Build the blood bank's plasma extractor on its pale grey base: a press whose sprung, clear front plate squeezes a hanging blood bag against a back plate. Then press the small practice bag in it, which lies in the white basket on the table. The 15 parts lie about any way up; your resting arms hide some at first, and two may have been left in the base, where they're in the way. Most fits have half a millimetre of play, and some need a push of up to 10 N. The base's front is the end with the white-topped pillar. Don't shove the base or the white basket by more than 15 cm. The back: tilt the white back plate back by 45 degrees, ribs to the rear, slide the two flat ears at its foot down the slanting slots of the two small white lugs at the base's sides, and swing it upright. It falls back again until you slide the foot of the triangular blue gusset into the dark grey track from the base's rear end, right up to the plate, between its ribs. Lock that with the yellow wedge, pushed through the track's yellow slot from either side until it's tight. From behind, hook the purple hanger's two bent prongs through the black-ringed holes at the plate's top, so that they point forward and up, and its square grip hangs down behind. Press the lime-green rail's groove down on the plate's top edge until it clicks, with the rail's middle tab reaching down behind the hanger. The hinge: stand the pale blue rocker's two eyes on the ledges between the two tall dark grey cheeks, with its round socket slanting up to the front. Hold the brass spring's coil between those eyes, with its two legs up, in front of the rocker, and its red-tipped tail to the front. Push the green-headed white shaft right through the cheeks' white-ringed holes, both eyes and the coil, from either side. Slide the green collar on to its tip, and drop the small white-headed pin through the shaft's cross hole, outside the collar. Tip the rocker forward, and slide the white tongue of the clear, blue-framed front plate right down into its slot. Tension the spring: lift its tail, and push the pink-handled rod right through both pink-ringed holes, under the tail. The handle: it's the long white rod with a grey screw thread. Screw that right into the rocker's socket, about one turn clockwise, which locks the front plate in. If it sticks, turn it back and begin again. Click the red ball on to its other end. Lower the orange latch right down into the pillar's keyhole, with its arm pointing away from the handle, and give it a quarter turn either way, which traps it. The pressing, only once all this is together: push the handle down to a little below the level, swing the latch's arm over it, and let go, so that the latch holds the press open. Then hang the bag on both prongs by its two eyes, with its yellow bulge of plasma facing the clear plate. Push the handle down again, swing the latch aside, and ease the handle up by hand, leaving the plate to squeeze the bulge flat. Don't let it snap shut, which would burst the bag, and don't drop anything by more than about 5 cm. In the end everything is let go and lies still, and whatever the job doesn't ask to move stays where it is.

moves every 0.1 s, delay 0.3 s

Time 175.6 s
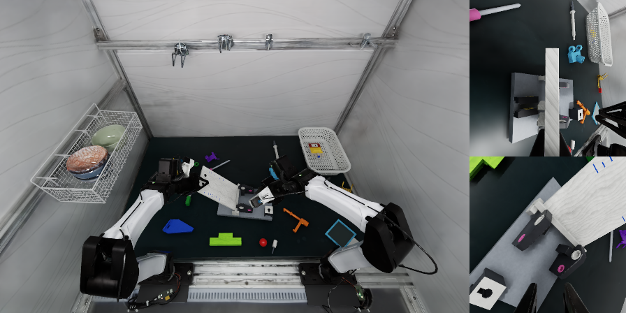C549 R521680350444581518453451574023 L469673363568558544568427491008

L498504498
L498504499
L498504499
L498504499
